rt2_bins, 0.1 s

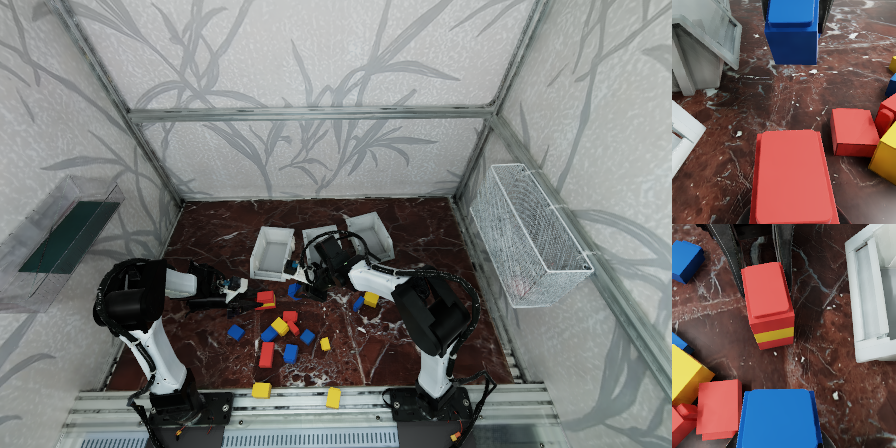R 287 41 91, 3 74 -67, 100 -8 -5, 31. L 283 170 41, 10 -96 -28, -100 -10 0, 31. Camera -109 -68 886, 63 0 -78, -2 -100 -1

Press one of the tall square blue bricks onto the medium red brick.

0 128 132 136 148 125 133 254 128 128 128 128 128 128 255
